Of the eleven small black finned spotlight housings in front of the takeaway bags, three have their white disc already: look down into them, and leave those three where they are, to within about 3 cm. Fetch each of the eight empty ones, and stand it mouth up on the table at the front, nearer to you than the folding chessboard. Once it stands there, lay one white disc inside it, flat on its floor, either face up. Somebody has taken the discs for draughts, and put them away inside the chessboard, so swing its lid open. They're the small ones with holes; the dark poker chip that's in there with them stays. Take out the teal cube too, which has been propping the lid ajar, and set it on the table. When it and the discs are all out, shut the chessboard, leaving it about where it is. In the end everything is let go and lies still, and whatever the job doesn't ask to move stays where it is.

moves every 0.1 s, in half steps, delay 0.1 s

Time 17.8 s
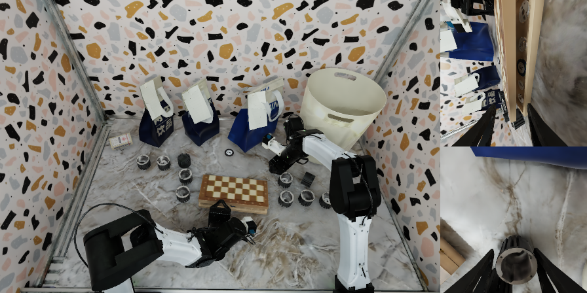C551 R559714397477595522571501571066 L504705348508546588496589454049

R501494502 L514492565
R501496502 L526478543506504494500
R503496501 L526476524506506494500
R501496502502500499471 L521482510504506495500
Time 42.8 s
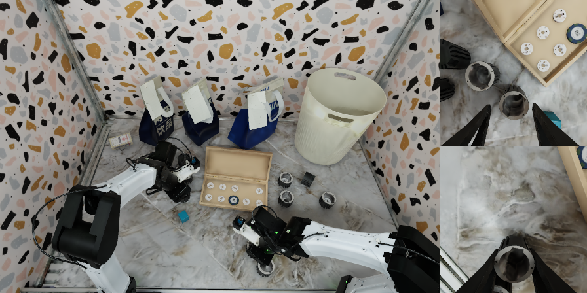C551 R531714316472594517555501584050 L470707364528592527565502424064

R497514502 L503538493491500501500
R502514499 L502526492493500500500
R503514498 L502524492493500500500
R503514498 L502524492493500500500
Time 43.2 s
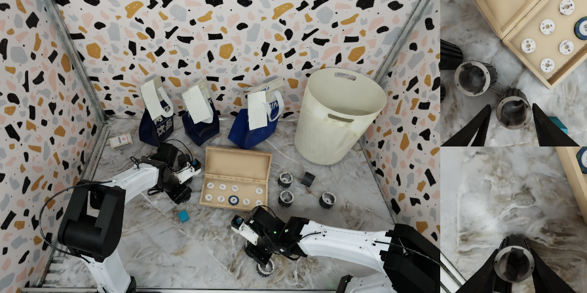C551 R530714317471594518555501584050 L470710365528593525565501424064

R503514498 L501524490493500500500
R503514498 L501522490494500502500
R503514498 L500516493
R503514498498500497516 L500510493497498499471
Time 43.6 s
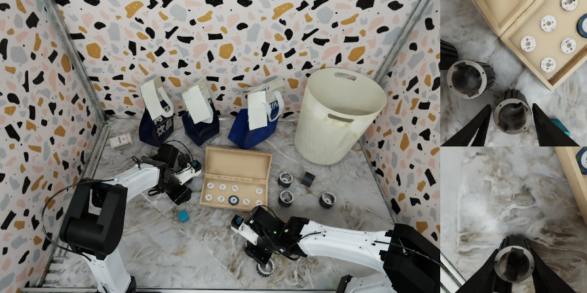C551 R530714317471594518555501584050 L471712364528593523565499424064

R505514497497500495516 L499506496498498501471
R505512497497500495512 L499504496498498501484
R502504499 L499504496498500501487
L496504498498498501487
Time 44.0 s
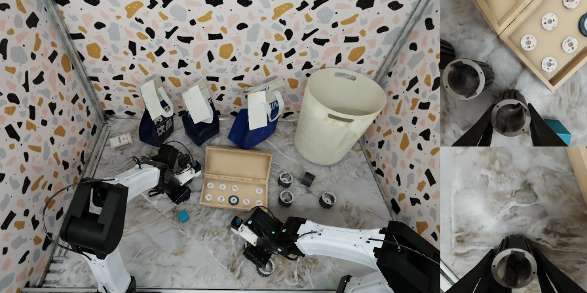C551 R530716317473595517555501584064 L471713364528593523565499424050

L498502497498500501487
R500452500 L498458497
R500408500 L498414497
R506374513502502503500 L501372494
R513364523502504503500 L508336497506500498490
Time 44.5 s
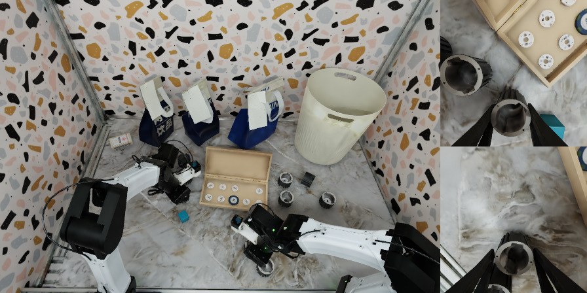C551 R529709317473595517555501584064 L470710363527594519566496425050

R543414536501510497500 L516360470508500497490
R564462546497516492500 L524404438
R572492550497516492500 L529454411
R563494554501514497500 L527478407498500501490
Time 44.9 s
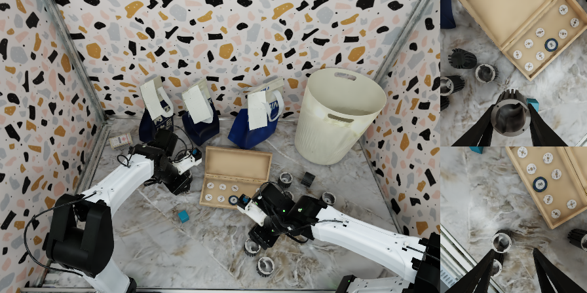C551 R534696325473594522562499579064 L473692360530593523565498424050

R553490558504512502500 L524484414
R548488562505512504500 L524478424506494498490
R546488565506512506500 L528474431511494498490
R542488570506510506500 L528476433512492497490
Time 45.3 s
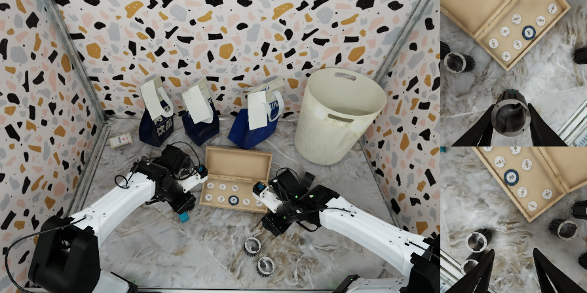C551 R545696335477594525570498571064 L478692343529594519564495424050

R538488575509510506500 L529476435511492495490
R534484580510510508500 L528476438511492495490
R535482582512510507500 L529476440511490495490
R537482584512512507500 L528478438511490495490
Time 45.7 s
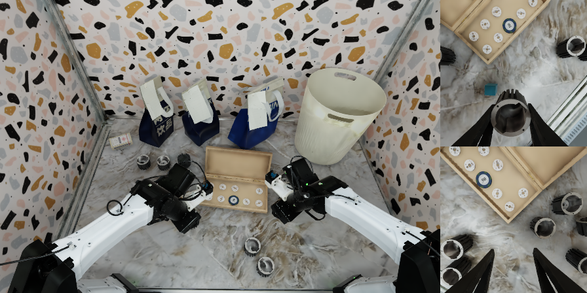C551 R554697345480594528577498564064 L483692330530593520564496424050

R534492580512512507500 L527480436511490495490
R533504579512514507500 L526480437511488495490
R522528562512508507500 L526482437508488494490
R512546550511502505500 L524484438508486494490
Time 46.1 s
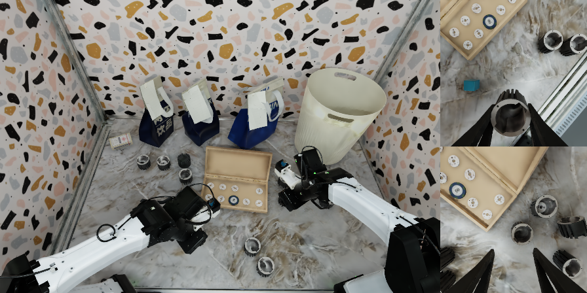C551 R562699355482593532583497556064 L489691316531593521564496423050

R501534533509498506500 L521502445507486496490
R496520519506496506500 L517516450508484494490
R494500516506496506500 L512532475509484496490
R494494513506498506500 L511534498512486492490
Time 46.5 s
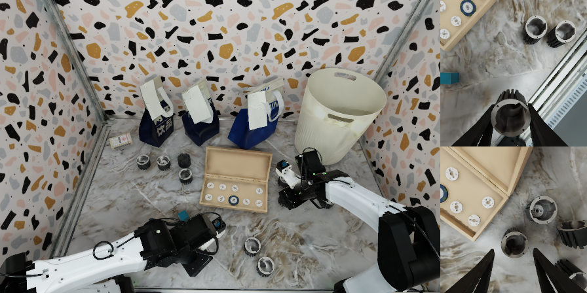C551 R563705359482592534584497555064 L491696304530594519564496423050

R496496508 L516526516512488489490
R497498507 L519508521514492488490
R498498504 L523500521514496488490
L522498519512498489490
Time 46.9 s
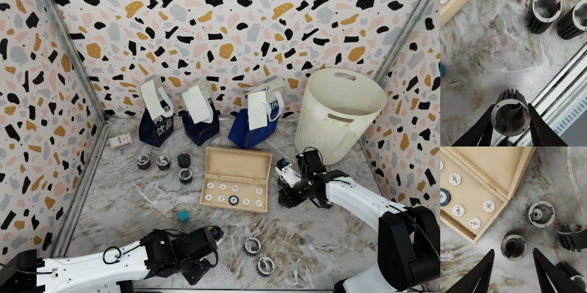C551 R563704361480591535583497555064 L490703302528594521568496427050

L517504518511498491490
L516504516510498493490
L516502516512498492490
L516498516512498492490
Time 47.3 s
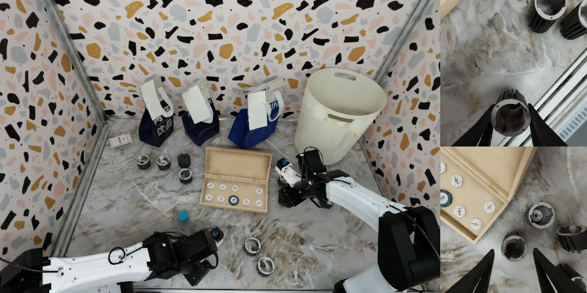C551 R562704361479591536583497555064 L491706302529593522568496427050

L516500516512500492490
L516498516510500493490
L516492516510500493490
L516486516510500493490
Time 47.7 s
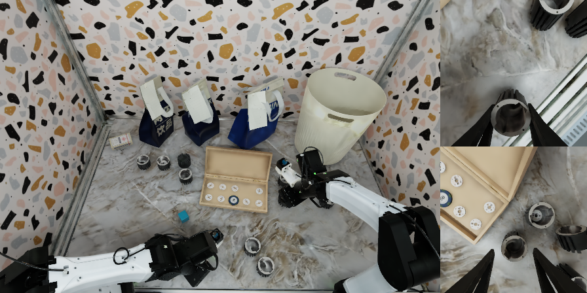C551 R562704361479591536583497555064 L491709303529593522568496427050

L514484514510500493490
L512484514510500493490
L512484514510500493490
L512484514510500493490
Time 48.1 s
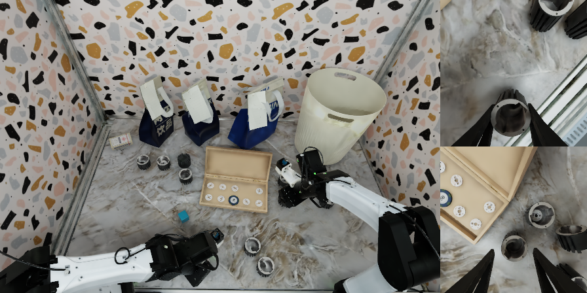C551 R562704361479591535583497555064 L491709303530593522568496427050

L511484512508500494490
L508486509507500496490
L506488506505500497490
L505492504
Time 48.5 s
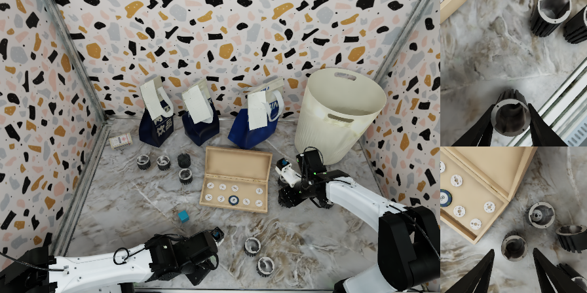C551 R562704361479591535583497555064 L492708304531592525569497428050

L504494502
L504496502
L503496501
L503496501
L503496501
L503496501
L503496501
hold
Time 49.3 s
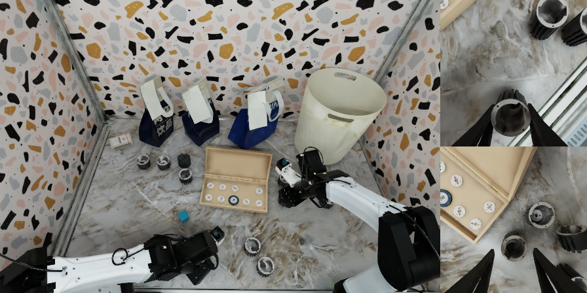C551 R562704361479591535583497555064 L493707305532591526569497427050

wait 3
R503522501495500496500 L499516498497502507490
R504544502491500494500 L499532498495502511490
R504560502488500493500 L499540498494502513490
R504560502488500493500 L499540498494500513490
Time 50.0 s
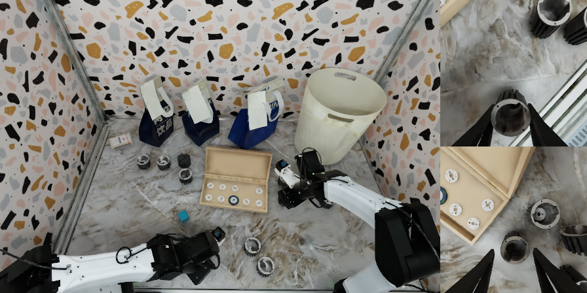C551 R563708360480593532583499555064 L493709305529592525569498427050

R502534506497500495500 L500526500497500507490
R501512509 L500516500
R499498510 L500508500
R498498508 L497510499
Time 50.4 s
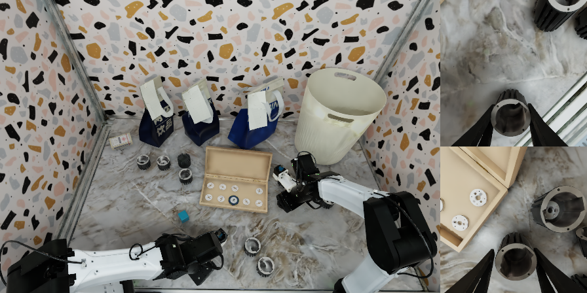C551 R563714360483595527583499555064 L493712305527593524568499427050

R500498507 L496510498
R499498506 L494510499
R499498506 L493510497
L493508497
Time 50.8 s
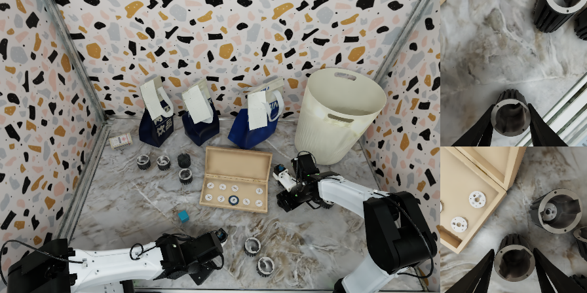C551 R563714360483594528583499555064 L493713305527593524568499427050

R498500501500498500472 L493508497498500504516
R498500501500498500472 L493508497498500504516
R498500501500498500484 L493508497498500504513
R498500501500500500487 L493504497
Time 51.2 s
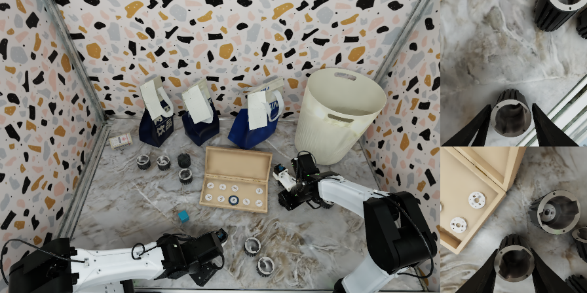C551 R563714361483594529583498555050 L493713305526594524568499427064

R498500501500500500487 L494502499
R500500500500500500487 L496502498
R500454500 L496458498
R500410500 L496414498
R493368497 L496384515502498499500
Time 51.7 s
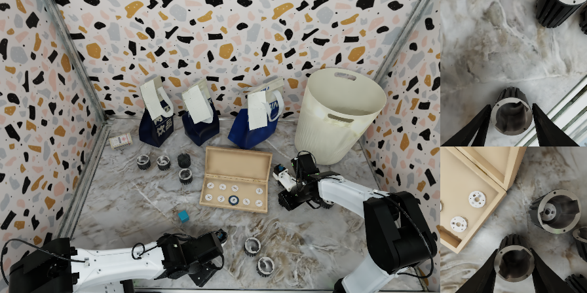C551 R563713360483595528583498556050 L492712304524594523568500427064

R487342494 L494378531
R473378463502494503490 L472426548499494503500
R459428431497490502490 L459468561496492508500
R449474409491490501490 L461492567496494508500
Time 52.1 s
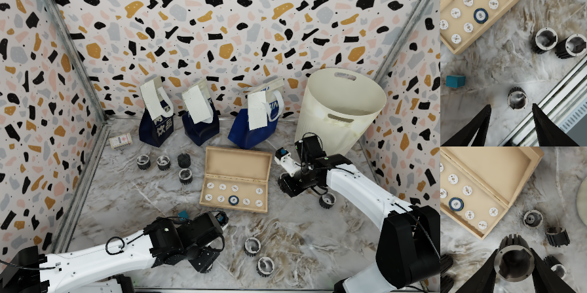C551 R560693362481593533582496558050 L493695311527592527571500430064

R447492410494492502490 L474494570497498502500
R451496415498494504490 L487488574501502497500
R452492424501496504490 L493482579503502493500
R449488431504498507490 L499480585504502492500
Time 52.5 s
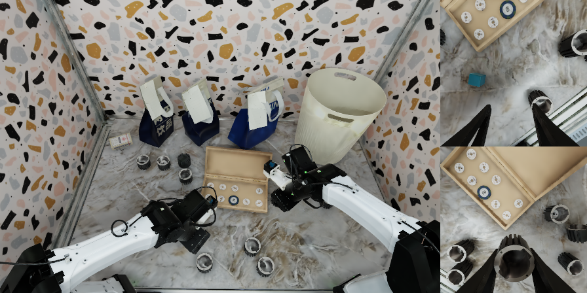C551 R551692348478594527576499565050 L485697323519594526576503435064

R447486435504498507490 L499480589506502491500
R452504438506498508490 L499480589506500491500
R456516448506500508490 L497480589506500491500
R471540467506504508490 L498480590506500491500
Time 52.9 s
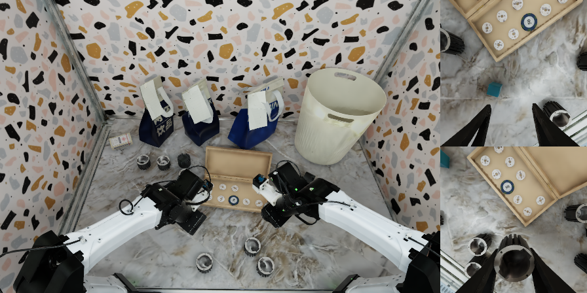C551 R542694336476594526572500570050 L481697336518594527578503437064

R477552487507506507490 L496480592508500490500
R486562504508508509490 L496480592508498490500
R486566514510506508490 L494480593506498491500
R485542517510504508490 L496480594506498491500
